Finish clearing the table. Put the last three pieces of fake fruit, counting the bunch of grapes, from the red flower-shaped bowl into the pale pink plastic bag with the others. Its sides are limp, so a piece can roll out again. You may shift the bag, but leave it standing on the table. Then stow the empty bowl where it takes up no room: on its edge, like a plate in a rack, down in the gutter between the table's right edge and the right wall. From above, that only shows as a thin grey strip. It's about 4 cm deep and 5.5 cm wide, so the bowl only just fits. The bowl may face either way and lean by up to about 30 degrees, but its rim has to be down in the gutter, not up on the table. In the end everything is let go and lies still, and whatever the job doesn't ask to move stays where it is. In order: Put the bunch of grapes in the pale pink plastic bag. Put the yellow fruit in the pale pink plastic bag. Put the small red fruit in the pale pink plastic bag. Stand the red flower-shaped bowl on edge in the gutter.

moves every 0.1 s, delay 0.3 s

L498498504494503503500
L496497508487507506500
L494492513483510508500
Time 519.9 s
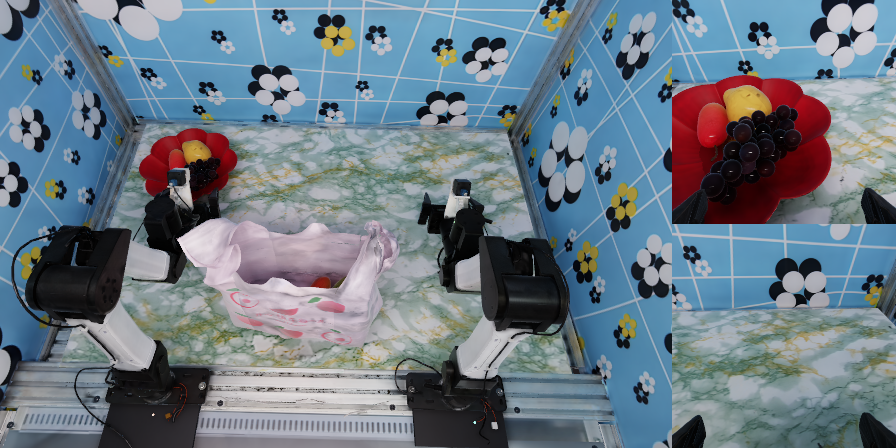C559 R569700393504524597600500495092 L418700397506526596600500494093

L494486514482512509500
L497493510479514510500
L498503505475514510500
L498506502474515510500
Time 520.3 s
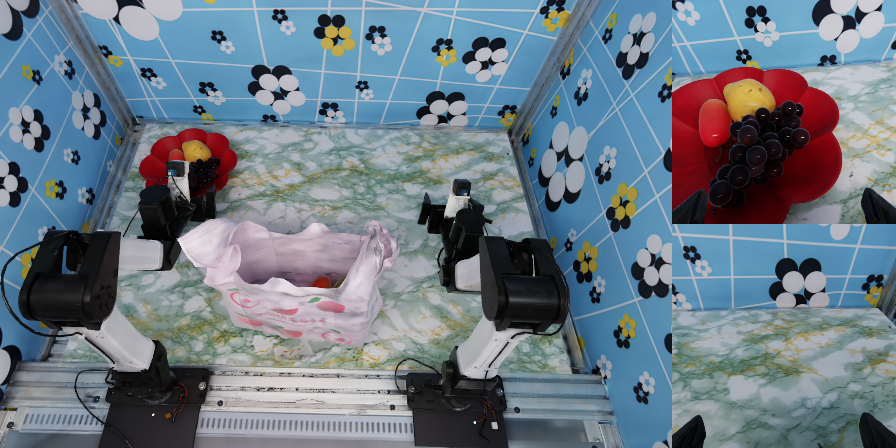C559 R569700393504524597600500495092 L415698402508538592599505489093

L498506502474515510500
L497510501473515510500
L497515499472514510500
L496515497471514509500
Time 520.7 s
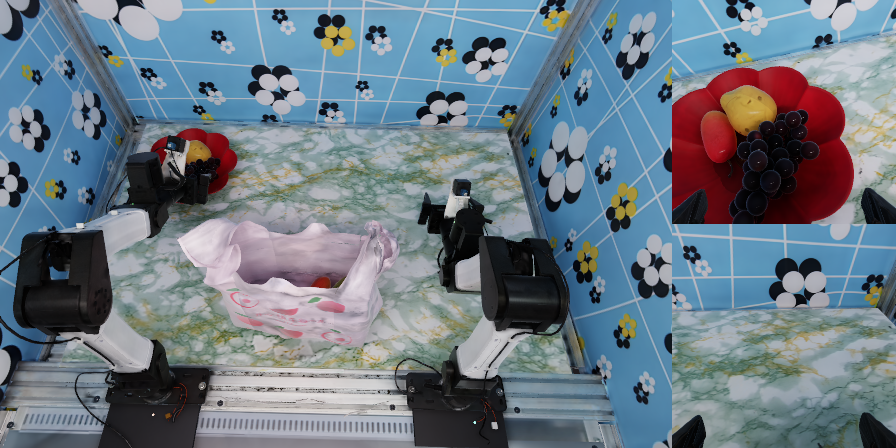C559 R569700393504524597600500495092 L414694407513555582596512477093

L495513497472514509500
L495510497473514509500
L495510495473514509500
L497510490479510506500
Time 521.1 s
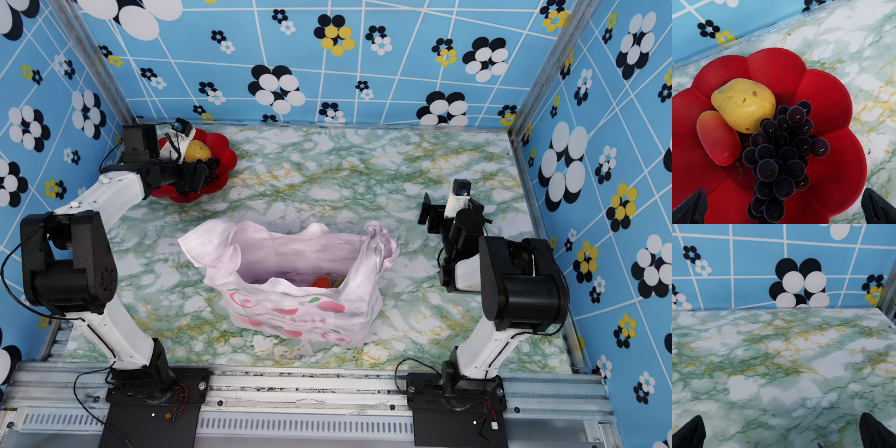C559 R569700393504524597600500495092 L412695412515574566591515462093

L496510488479509506500
L495509487480508506500
L493506495482508506500
L494506494482508506500
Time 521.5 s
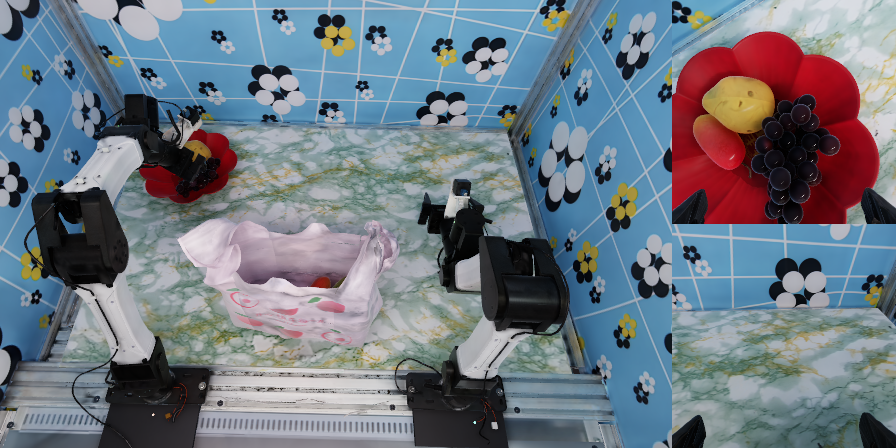C559 R569700393504524597600500495092 L411696414515586549586514450093

L494506492481508506500
L494506492481508507500
L496506489484507505500
L498507484487505503500
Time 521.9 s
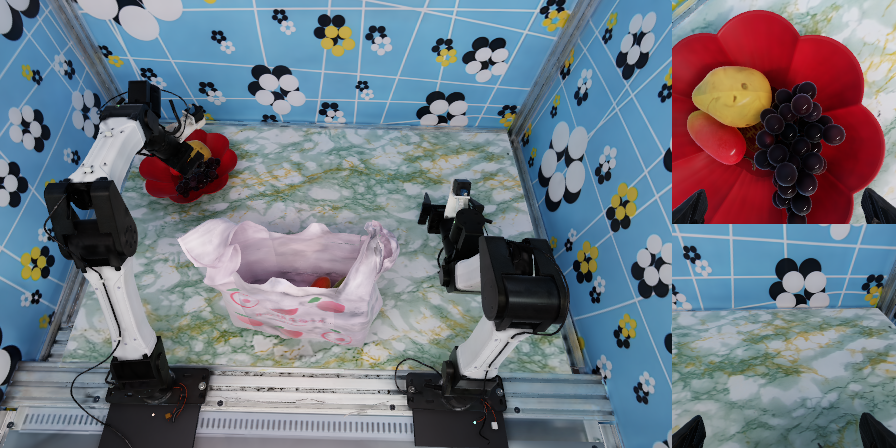C559 R569700393504524597600500495092 L409696417512592537581512442093

L500507482490503502500
L501504486493502501500
L501502491495501501500
L500502493496501500500
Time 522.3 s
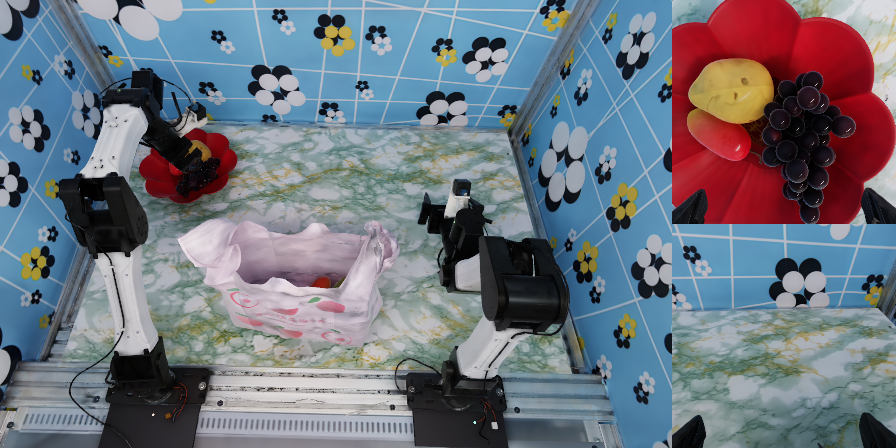C559 R569700393504524597600500495092 L408696417510596527578509438093

L500501496
L500502498
L501502499
hold
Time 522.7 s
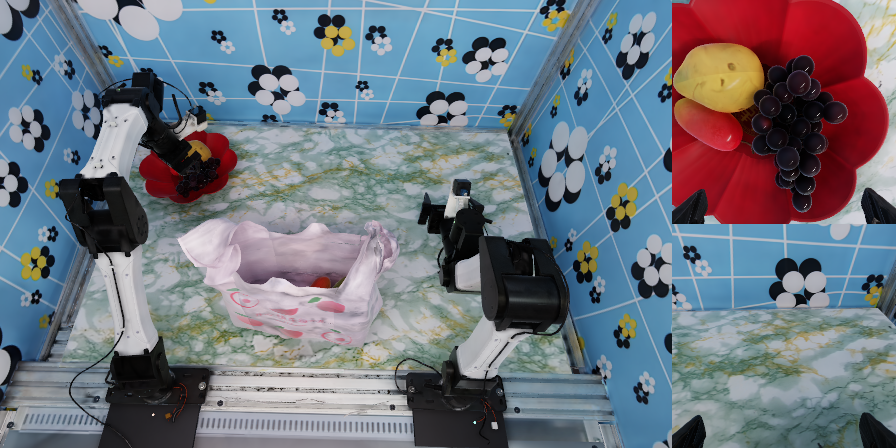C559 R569700393504524597600500495092 L408697415509597523577508437093

hold
hold
L503514505
L505527509
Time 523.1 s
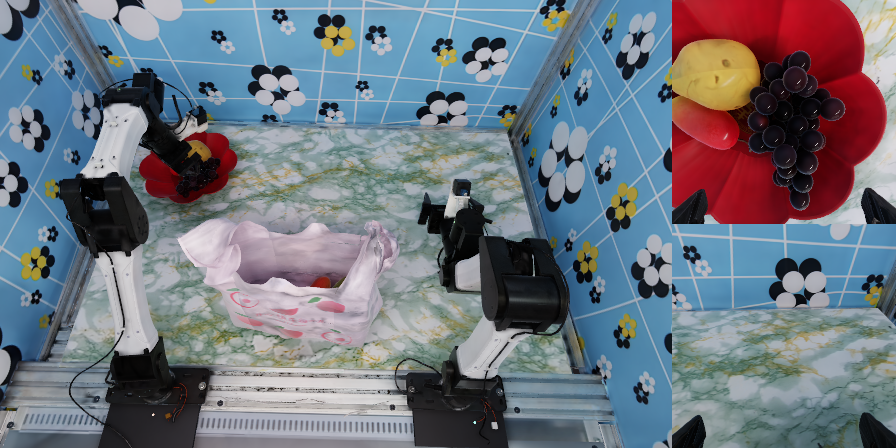C559 R569700393504524597600500495092 L408697414509597522577507437093

L505536511
L505532509
L505527510
L505520510
L505518510
L505519508
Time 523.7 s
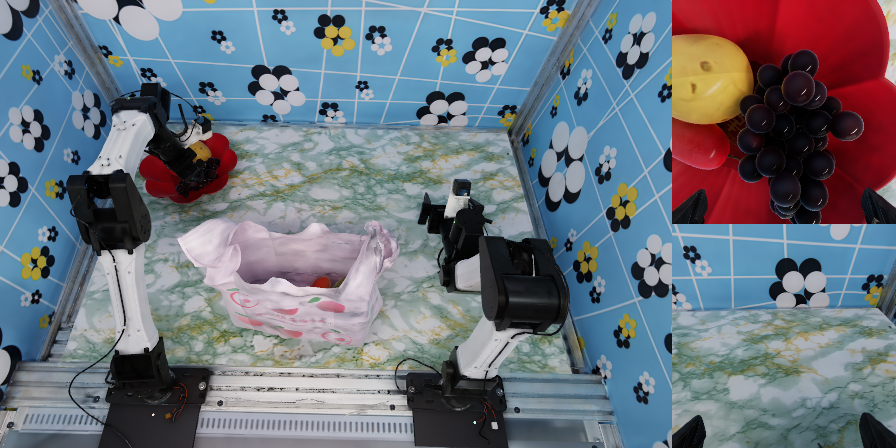C559 R569700393504524597600500495092 L408707416510597520577506436093

L504519506
L504517504
L503515503
L503514504
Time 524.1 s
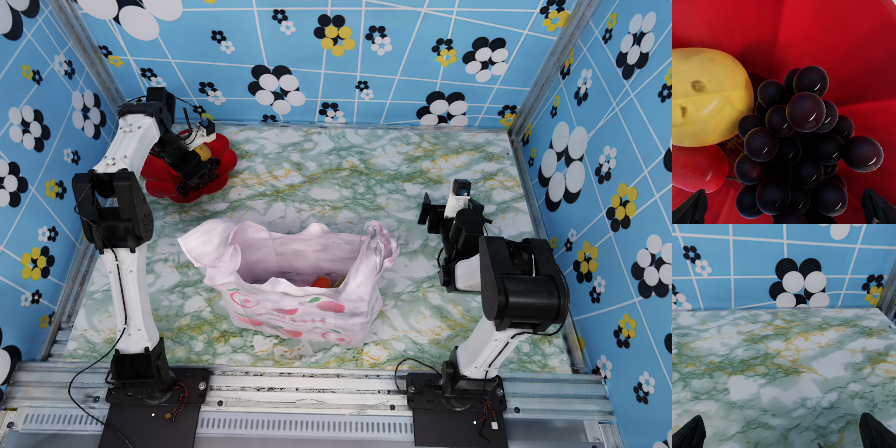C559 R569700393504524597600500495092 L409711419510597522576507436093

L504515504
L504514503
L503512501
L502509500
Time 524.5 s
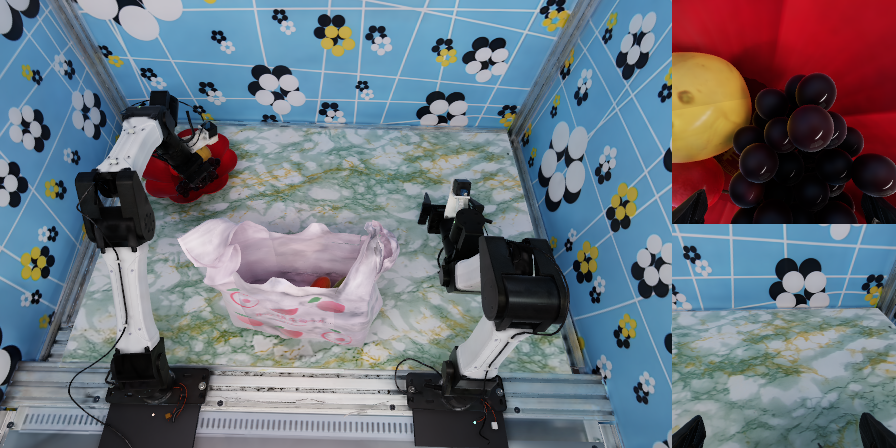C559 R569700393504524597600500495092 L410713420510597523576507436093

L502507500
L502506500
L502506499
L502505499
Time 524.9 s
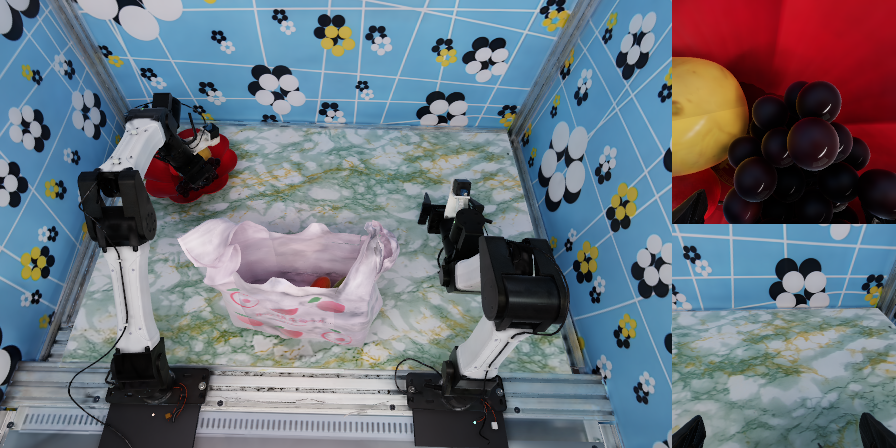C559 R569700393504524597600500495092 L410715420510597523576507436093

L501503499
hold
hold
hold
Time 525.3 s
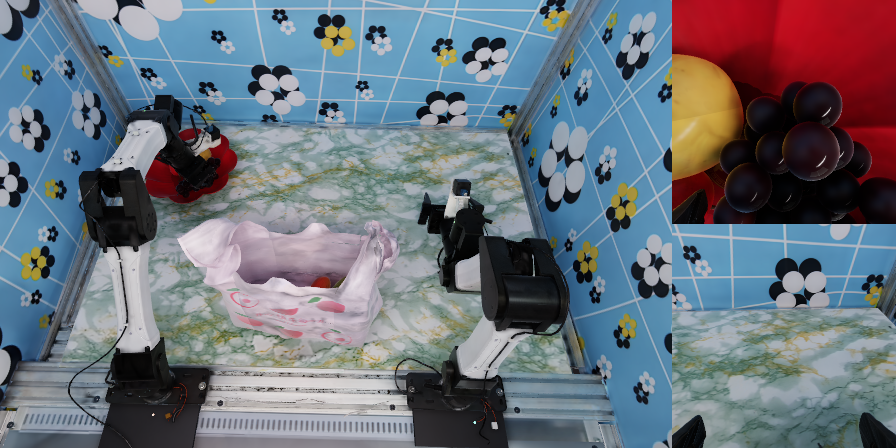C559 R569700393504524597600500495092 L411716420510597522577507437093

hold
L500499500500500500495
L500499500500500500495
L500499500500500500490
L500499500500500500490
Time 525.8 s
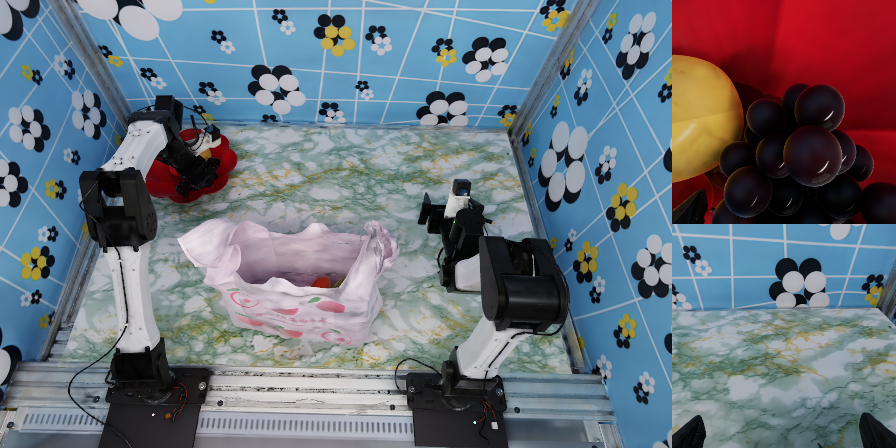C559 R569700393504524597600500495092 L410717420509597523577507437091

L500499500500500500490
L500499500500500500490
L500499500500500500490
L499499500500500500490
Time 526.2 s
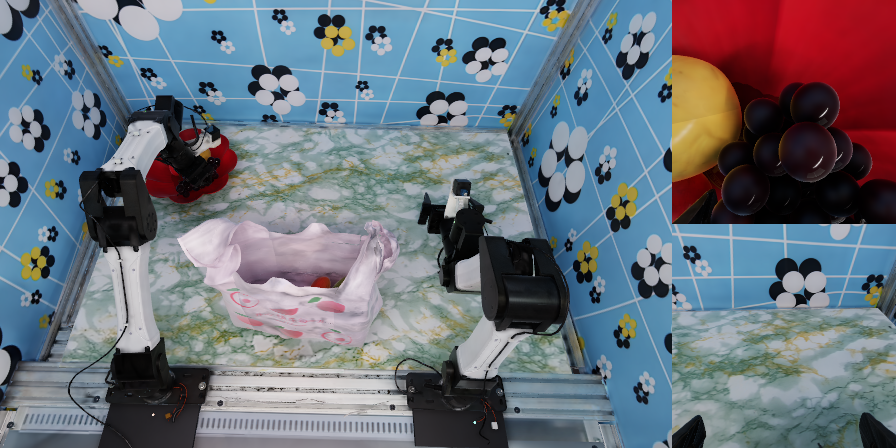C559 R569700393504524597600500495092 L410717420509597523577507437078

L499499500500500500490
L499499500500500500490
L499499500500500500490
L499499499500500500490
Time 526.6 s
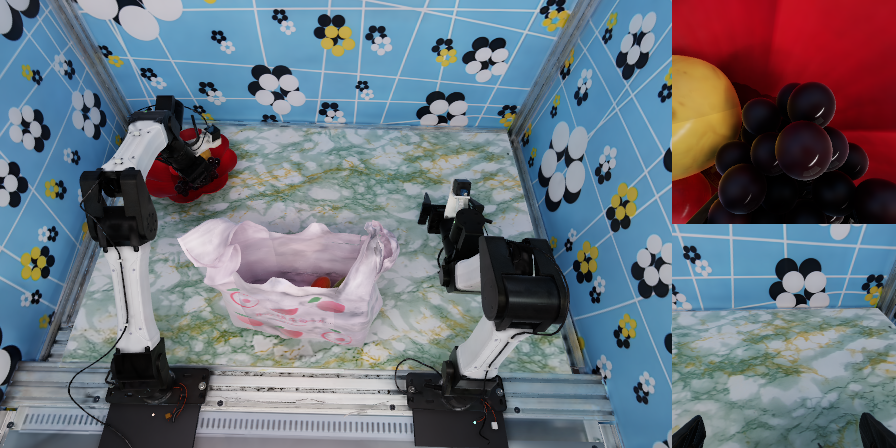C559 R569700393504524597600500495092 L411717420509597523577507437067

L500500499500501500490
L500500498499501500490
L500500498499501500490
L500500498499500500495
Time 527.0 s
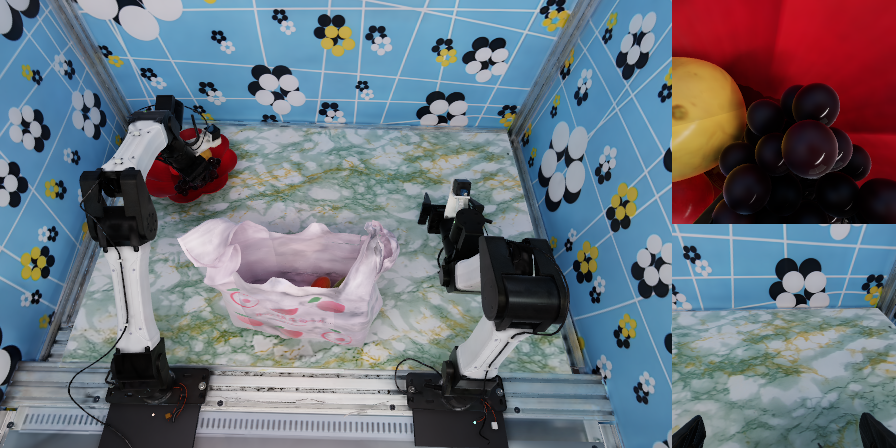C559 R569700393504524597600500495092 L411716420509597523577508437062

L501500499500500500495
L501499499500500500495
L500500499500500500505
hold
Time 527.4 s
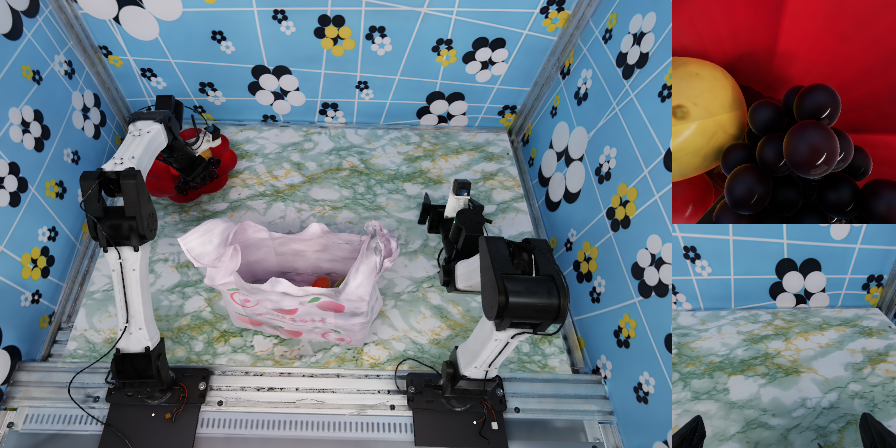C559 R569700393504524597600500495092 L411716420509597523577508437060

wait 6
L501477492
L503454487
L508433481501501499500
L512414481504503498500
L511425491507503498500
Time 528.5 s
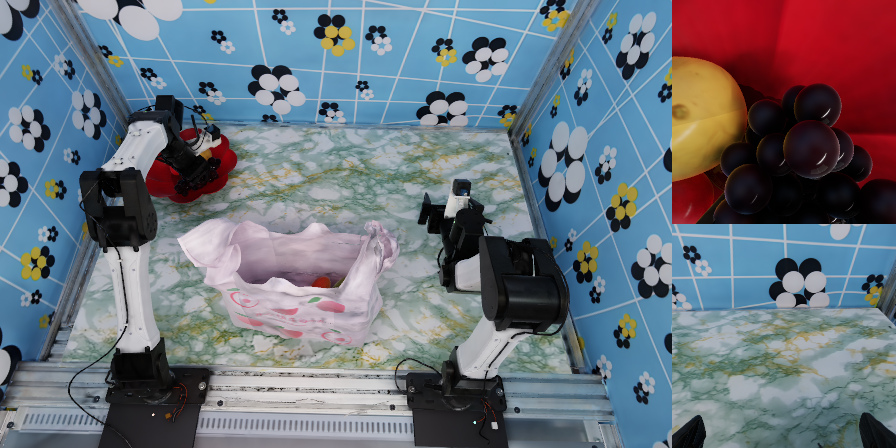C559 R569700393504524597600500495092 L411716418509597521577506437060

L519425489509505496500
L526431483508507493500
L535430475509511491500
L541423474512513489500
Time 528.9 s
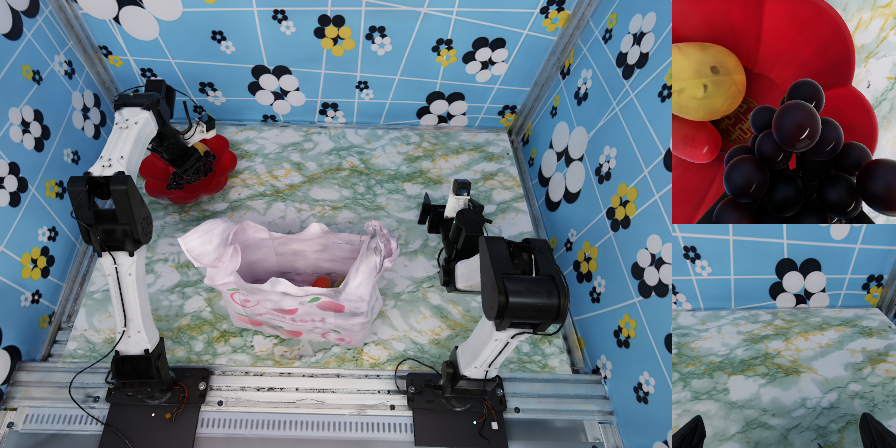C559 R569700393504524597600500495092 L412697413510597521577506436060

L532437483512510491500
L535444479511511489500
L538451476509513488500
L547450468510516487500
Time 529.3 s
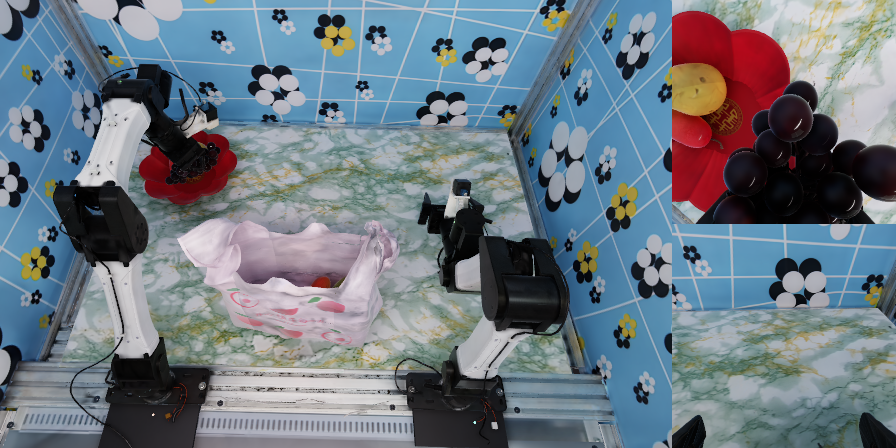C559 R569700393504524597600500495092 L421680404519595524571504429060

L554443464512518485500
L551445466512517485500
L545451471512515486500
L540461475510514487500
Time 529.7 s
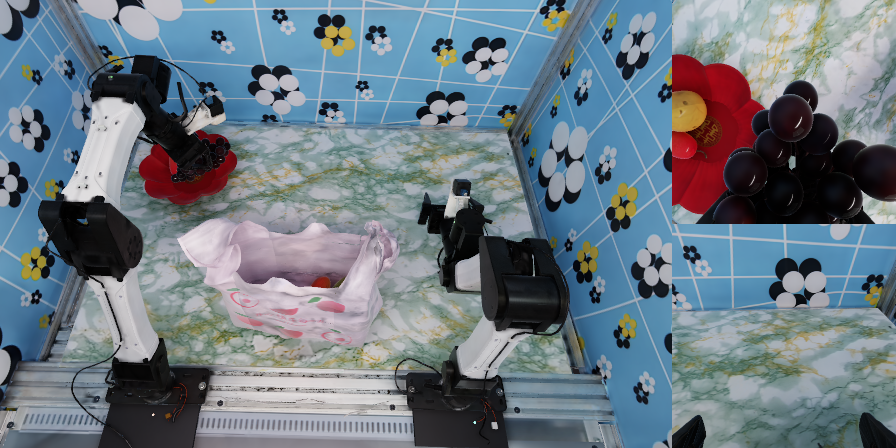C559 R569700393504524597600500495092 L432669394531592524562500421060

L530472483508511490500
L531472484508511490500
L532470481508511490500
L537466475509513489500
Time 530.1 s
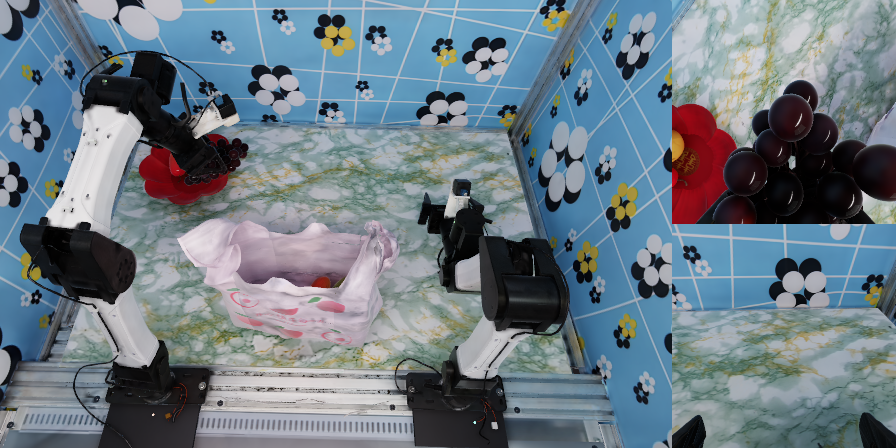C559 R569700393504524597600500495092 L443659385543587525551499414060

L531467480509511490500
L531467478509512490500
L532470477508512489500
L537470473507514489500
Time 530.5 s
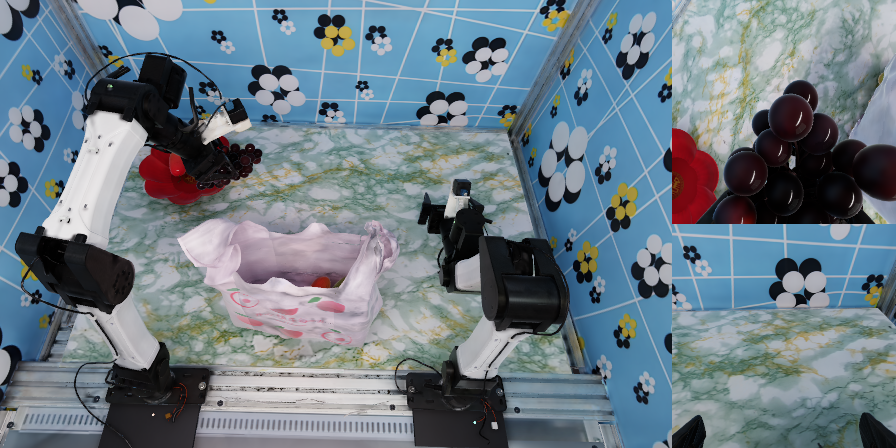C559 R569700393504524597600500495092 L452655378550584522543498410060

L531472479507512490500
L531471478508512490500
L532472476507513490500
L537471470507515490500
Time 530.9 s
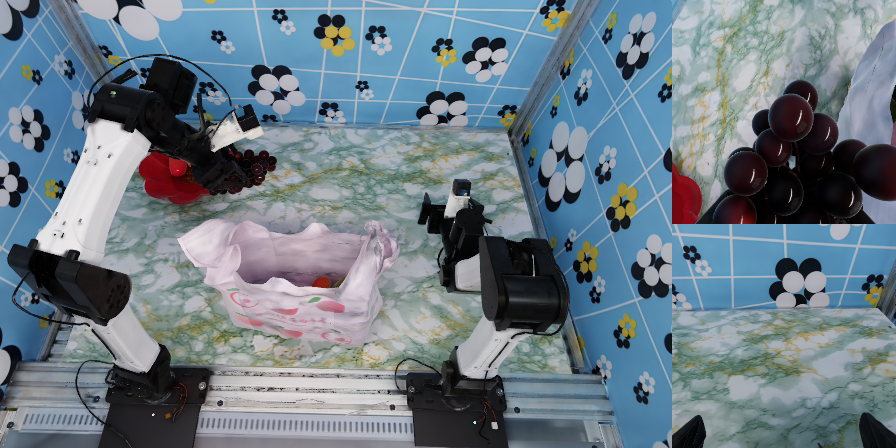C559 R569700393504524597600500495092 L460651370557580518532498405060

L530473476507512490500
L530476475506511491500
L531479474505511492500
L536480472505513492500
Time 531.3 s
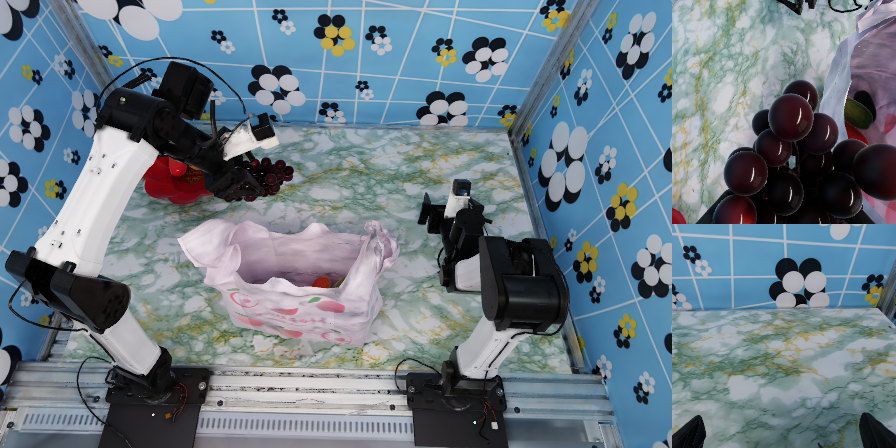C559 R569700393504524597600500495092 L469648362562578511521498402060

L531481478505510492500
L525484483503507493500
L522486487503505494500
L522487487503504495500
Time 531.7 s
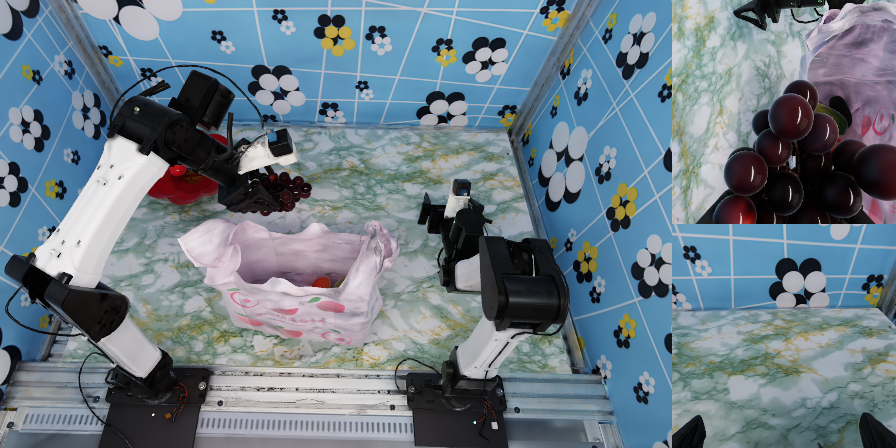C559 R569700393504524597600500495092 L477647353564577503509497400060

L520489489503503495500
L516490494503502496500
L513489498504501496500
L512487499504500496500
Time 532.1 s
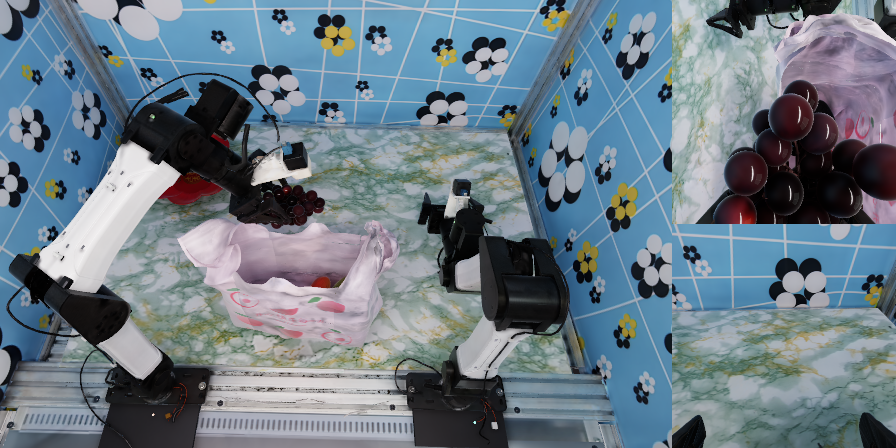C559 R569700393504524597600500495092 L482648347563577498503495400060

L513488499504500496500
L513488499504501496500
L513489500504501496500
L511489502504500495500
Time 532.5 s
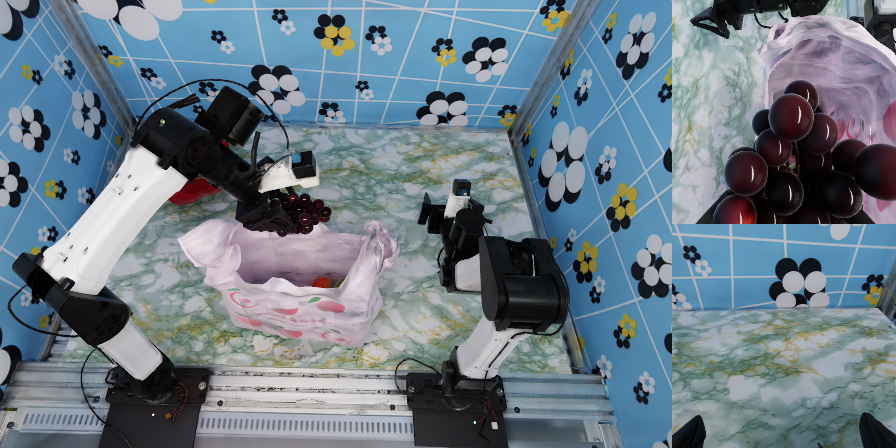C559 R569700393504524597600500495092 L484649345562578496502493400060

L510488504504500495500
L509488506504499495500
L508488506505500495500
L508488506505500495500
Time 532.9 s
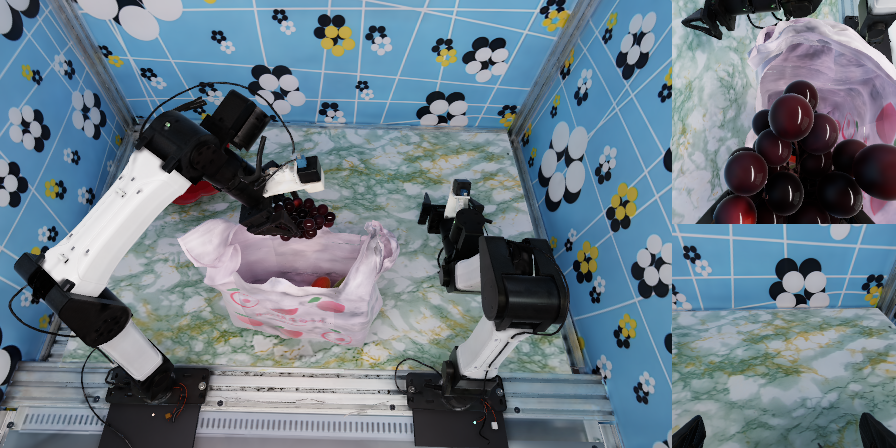C559 R569700393504524597600500495092 L485649343562578494500492400060

L508488506505500495500
L508489505504500495500
L506490504504500496500
L504491503503500497500
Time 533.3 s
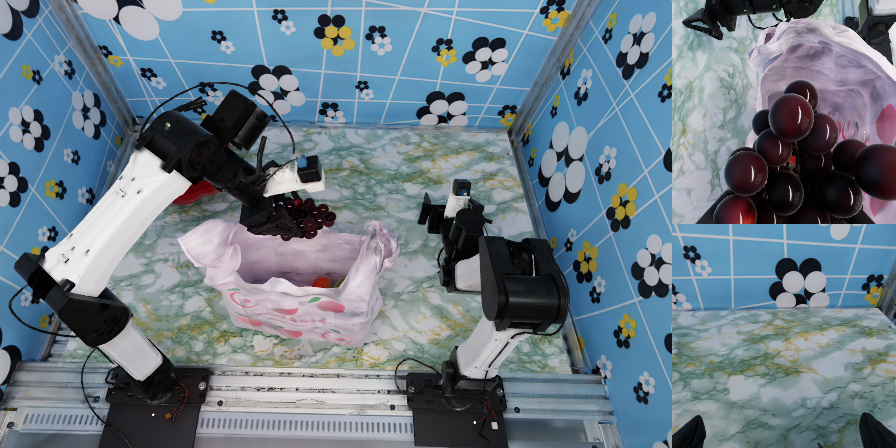C559 R569700393504524597600500495092 L486648343562578495501493400060

L502494501
L501497500
hold
hold
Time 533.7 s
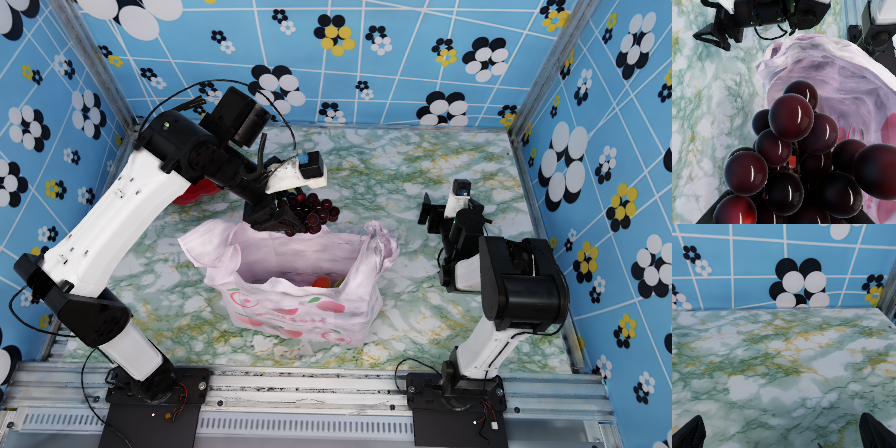C559 R569700393504524597600500495092 L487646345565576498501497400060

hold
L504512490499501506500
L508524482499501513500
L508528479499501515500
L502540482499500519500
L495548487499499521500
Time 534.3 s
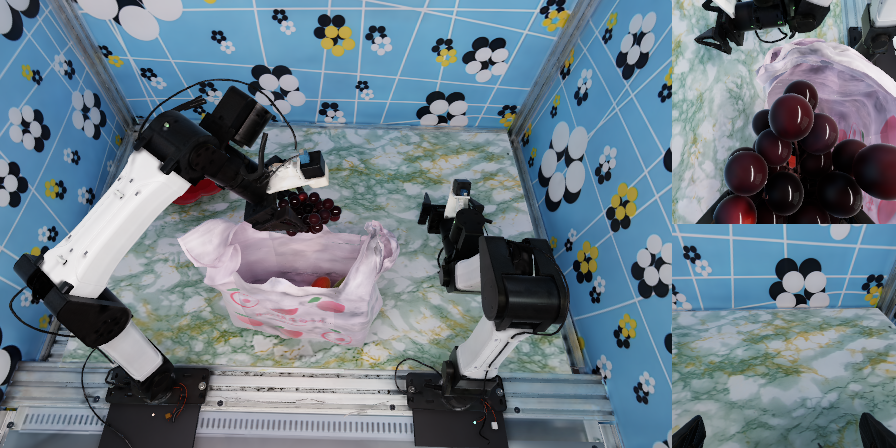C559 R569700393504524597600500495092 L489647342563577497499498400060

L492548490499499521500
L489548491500500519500
L485549493500499517500
L483552494500499517500
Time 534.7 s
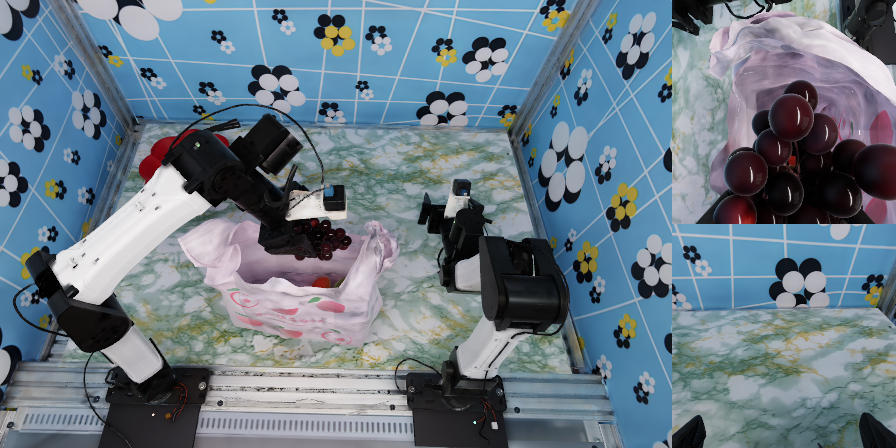C559 R569700393504524597600500495092 L491657334550586495495497400060

L481547494502500515500
L481541495505500512500
L480538496505500511500
L480539498506501514500
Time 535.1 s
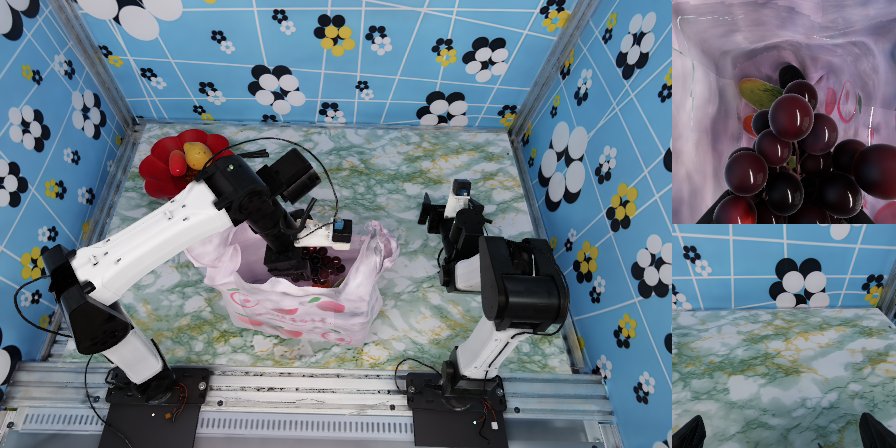C559 R569700393504524597600500495092 L488673331534593492494493400060

L481540500506503517500
L483535501506503516500
L483534503505504520500
L482534505505504524500
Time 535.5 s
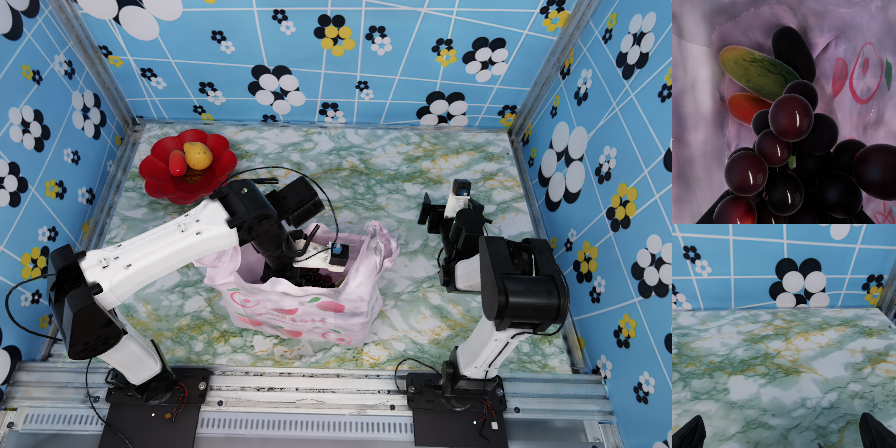C559 R569700393504524597600500495092 L484684329524597495493497400060

L483528504503503521500
L478521503503503523500
L475513504504502522500
L475510503503502522500
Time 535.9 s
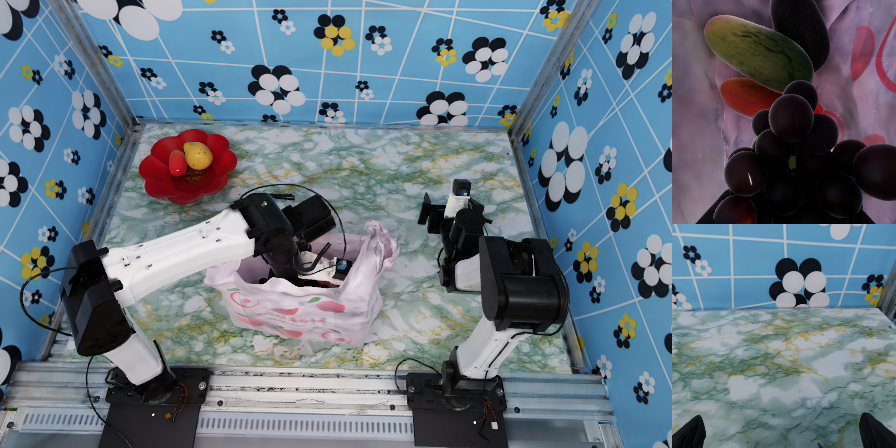C559 R569700393504524597600500495092 L483693329509600499489500401060

L474509502502501521500
L473507501502500519500
L473505500502499518500
L473504499501499517500
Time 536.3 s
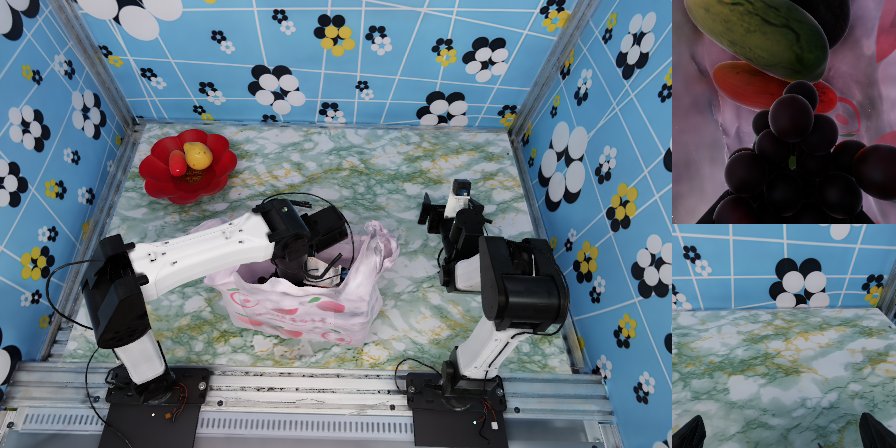C559 R569700393504524597600500495092 L481696331496600503487502401060

L473505499501499518500
L473505500501499518500
L476503499500499515500
L480502499500500513500
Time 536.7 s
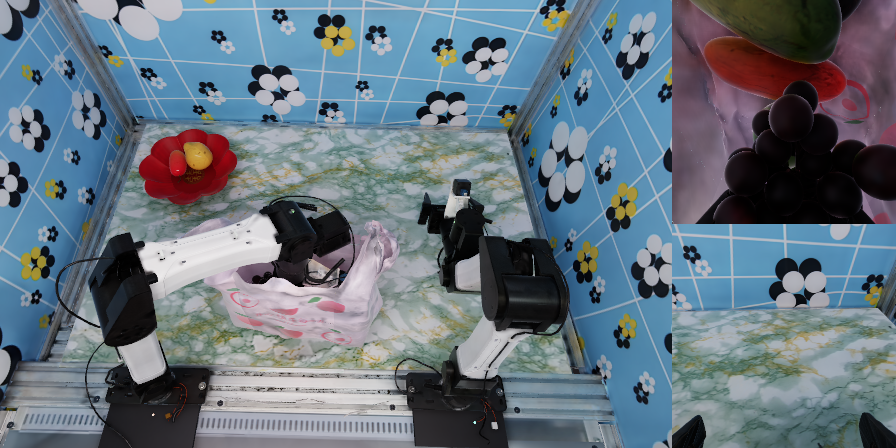C559 R569700393504524597600500495092 L478697331488599505488504401060

L482501498499500511500
L483501498499500510500
L483501498499500510500
L483501498499500510500
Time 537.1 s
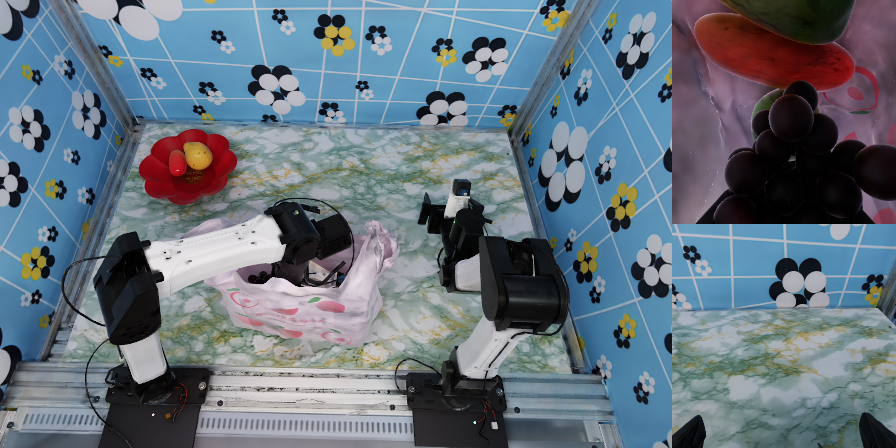C559 R569700393504524597600500495092 L476697332483598507488505401060

L485501498499500509500
L489500498499500506500
L493499498499500504500
L497499499
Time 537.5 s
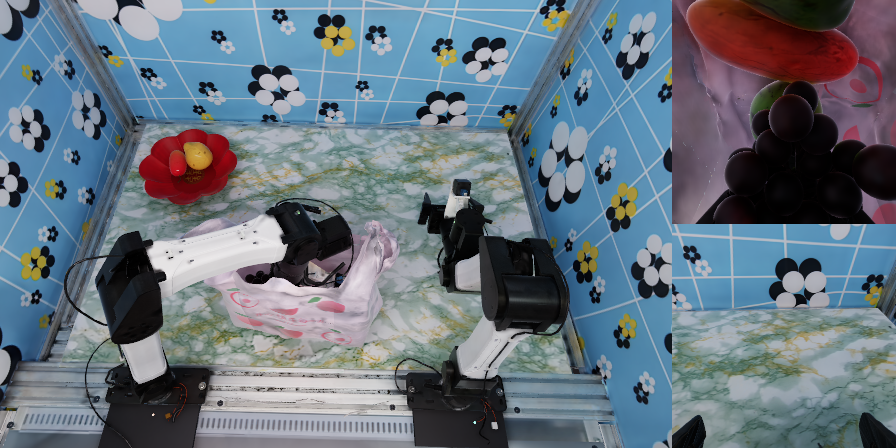C559 R569700393504524597600500495092 L473698332478597506488504401060

hold
hold
hold
hold
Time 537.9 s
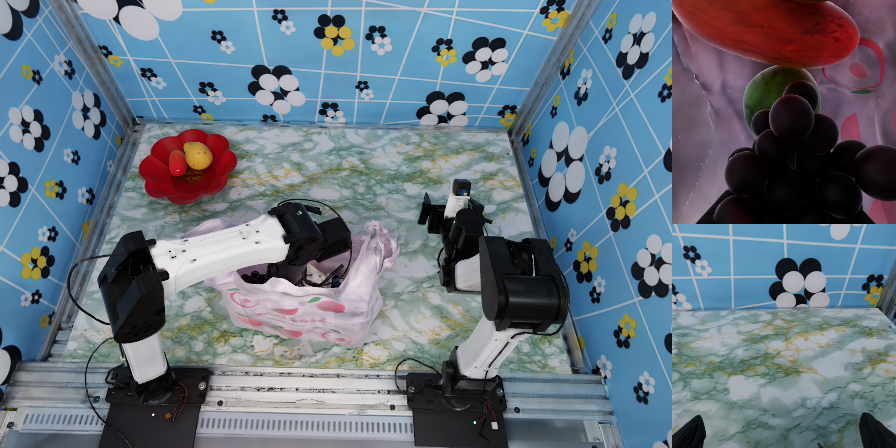C559 R569700393504524597600500495092 L472697331474596506488503401060

L501501500500500499516
L501501500500500499516
L501501500500500499511
hold
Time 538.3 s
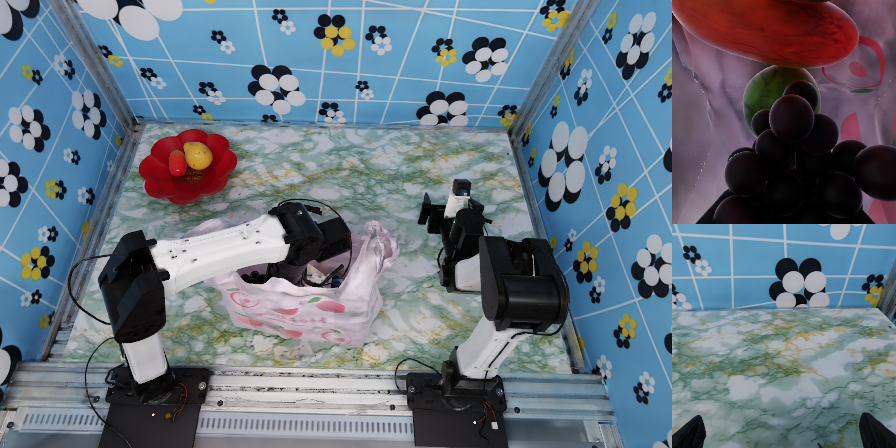C559 R569700393504524597600500495092 L472697331474596506488503401065

hold
hold
hold
hold
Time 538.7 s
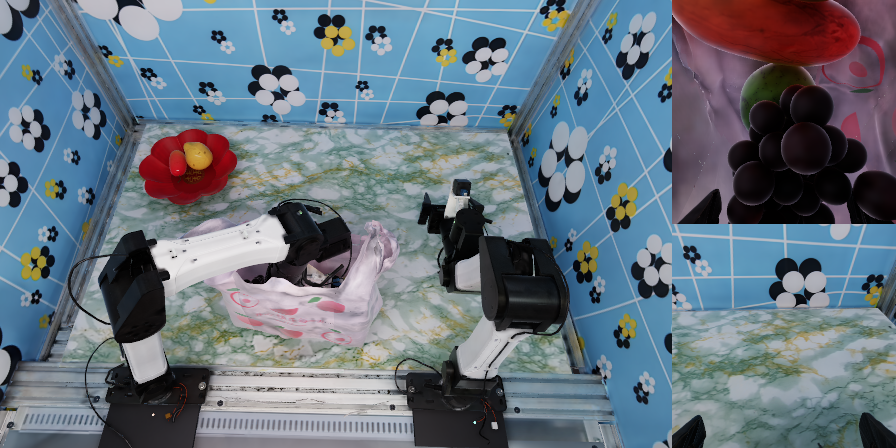C559 R569700393504524597600500495092 L472697331474596506488503401076

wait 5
L504484500502496494500
L510467500504492487500
L518454501502494479500
L525443502499497474500
L526445500495501472500
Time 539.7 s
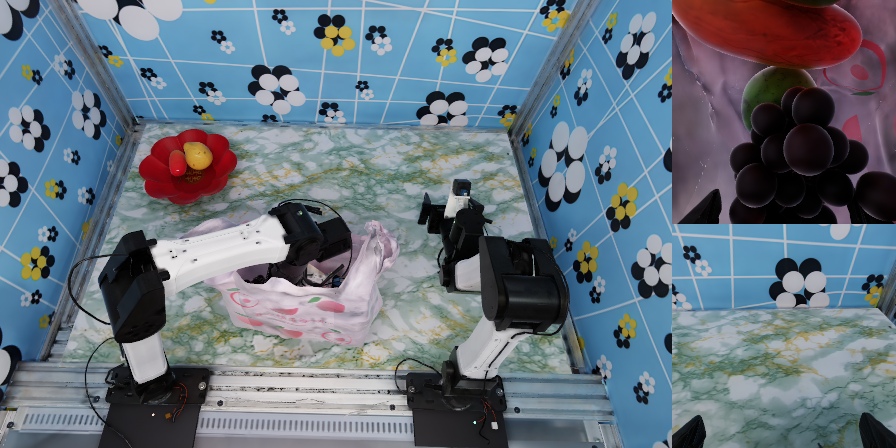C559 R569700393504524597600500495092 L472697332476597506490504401076

L524451500492504473500
L523457498490506474500
L525456497490506473500
L525456497490503472500
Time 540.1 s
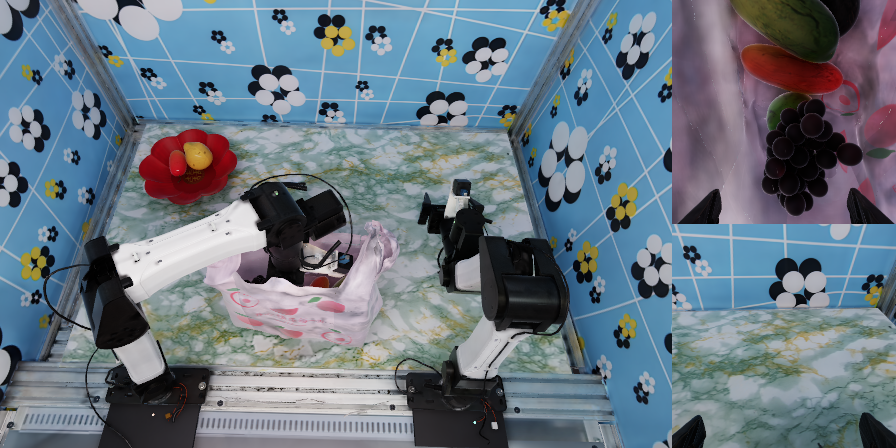C559 R569700393504524597600500495092 L481682333503600505494506400076

L524456497490500471500
L520457498489496472500
L519456499488492472500
L518453504488489472500
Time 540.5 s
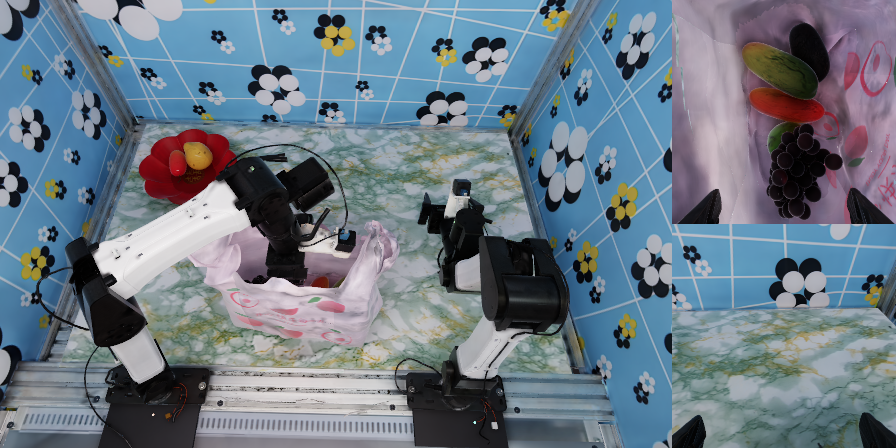C559 R569700393504524597600500495092 L486672334525597495494496400076

L516450507489487472500
L505445520494487473500
L495441531499488473500
L485449537506492479500
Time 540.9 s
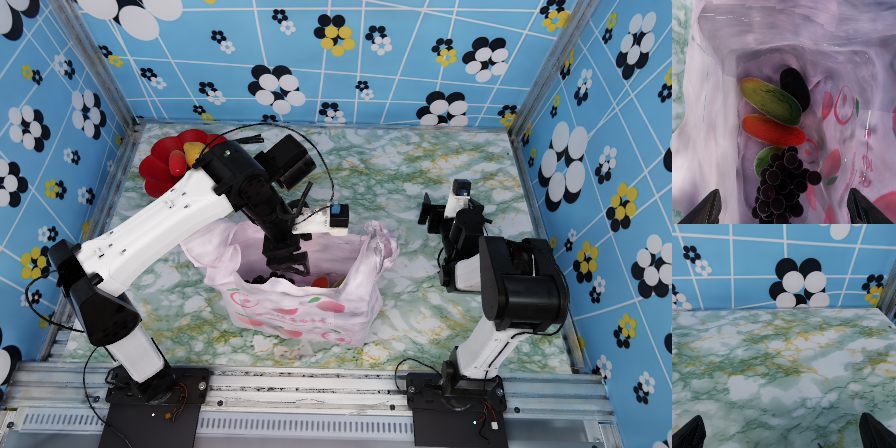C559 R569700393504524597600500495092 L489664335545588487504483401076

L481460535511497484500
L480470531514502489500
L486477520513504492500
L484481521514505494500
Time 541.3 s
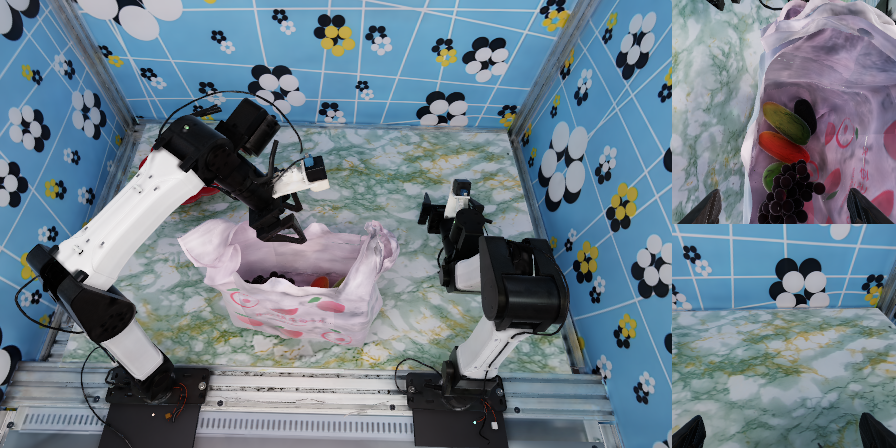C559 R569700393504524597600500495092 L484654347560579494516481403076

L481487524515505497500
L475489530516505498500
L480489525514505498500
L480494525514505500500
